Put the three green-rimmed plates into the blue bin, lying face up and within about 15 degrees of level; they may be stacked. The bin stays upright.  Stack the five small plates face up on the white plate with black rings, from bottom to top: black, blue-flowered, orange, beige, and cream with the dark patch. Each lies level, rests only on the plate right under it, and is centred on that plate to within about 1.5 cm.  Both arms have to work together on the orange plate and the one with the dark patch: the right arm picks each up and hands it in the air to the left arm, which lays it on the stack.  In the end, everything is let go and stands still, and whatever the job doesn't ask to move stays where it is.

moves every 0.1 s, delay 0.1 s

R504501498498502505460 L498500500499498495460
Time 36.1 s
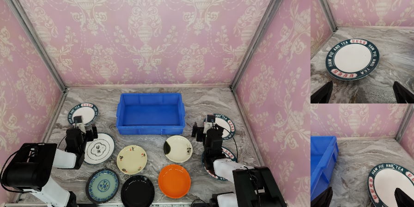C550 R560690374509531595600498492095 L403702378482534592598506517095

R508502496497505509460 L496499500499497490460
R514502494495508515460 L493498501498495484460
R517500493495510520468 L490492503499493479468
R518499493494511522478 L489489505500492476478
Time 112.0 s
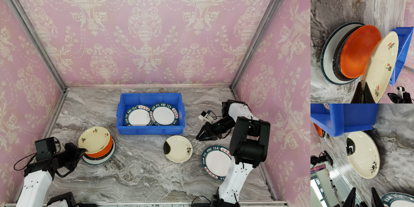C550 R550699356429569487568572512025 L416696340536568563534427559004

L501498501
L500498501
L499498501
hold
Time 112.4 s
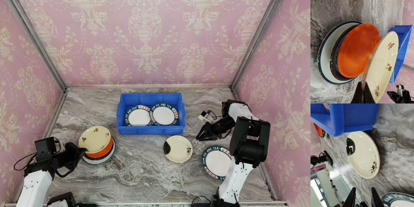C550 R550699356429569487568572512025 L417696340537568563535427558004

hold
R500514503502500500500 L498508502501500501497
R500529506504500500500 L497517504502501502497
R500539507505500499500 L497523505502501503497
R498539502502500500500 L497531504502501503497
R496534501 L497531505503501504497
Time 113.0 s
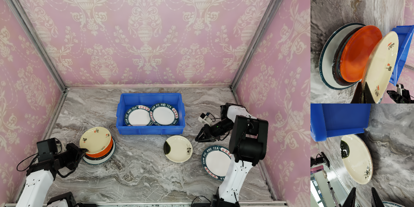C550 R550708357429570488568572513025 L416702341537568563536427558004

R493527500 L496527505504501505497
R489522498501500500500 L496522506504501504497
R484516497 L496514506504500504497
R482512497 L497509505504500504497
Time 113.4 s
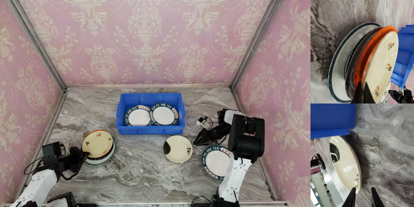C550 R547715357429570489568572513025 L416710342537568563538427556004

R481509496499500501500 L497505503503500503497
R480506495 L498505500
R482503495 L499504499500499502514
R484501494499501500500 L501502499499499501511
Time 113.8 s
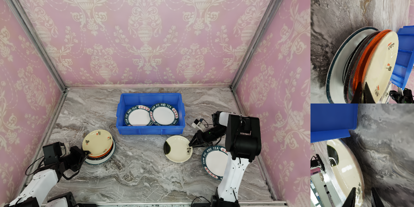C550 R542718355428568487567573511024 L415709343536566566539425553010

R491499496 L500500496499499501517
R495499496 L499499493498498501508
R500498497501499498475 L495496486497498501510
R502498497501499498476 L492496478495499500506
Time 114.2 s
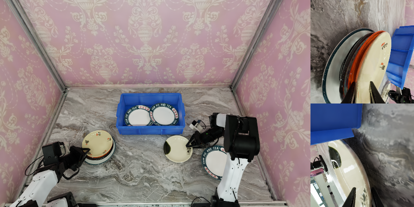C550 R540718355427567488567574509008 L415707343536565567540424551025

R502497497501499498492 L489496476495499501500
R503496498502498497495 L491495477494501502500
R503490496502498497495 L490494472493503503500
R503483493502498497495 L486491468492503503500
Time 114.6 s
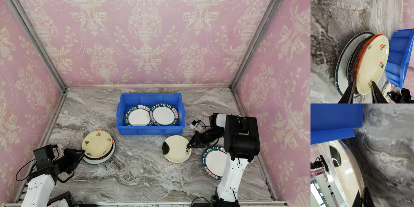C550 R540717355427567488566574509005 L410703338532566568541425552028

R503471490502498497495 L482483465492506502512
R503462487503498497495 L484476463491510501512
R500451480505501499495 L495465474491516497507
R496445474508503500495 L508459485491521494500
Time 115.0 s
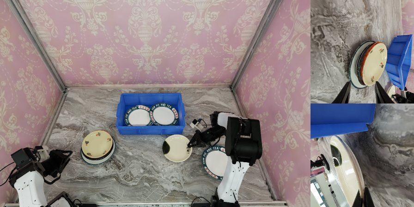C550 R540709353428568489567573511005 L397693332526570567546430555039

R486441467509505502495 L523456499492524490500
R478440466509507505495 L529456508493523487500
R470448473507507506495 L531466508493520486500
R464456480505506507495 L528474505493515487500
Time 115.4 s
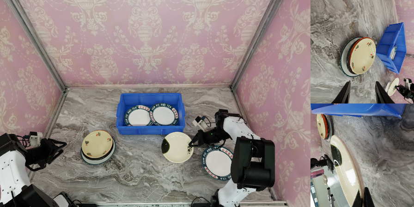C550 R536691344427569502568571517005 L399678338544569557555429544040

R463464486503506507495 L524481501492511488500
R462469492503506506495 L520489496492507490500
R460471496504507506495 L516494493493504492500
R459472499505507506495 L513499490493502494500
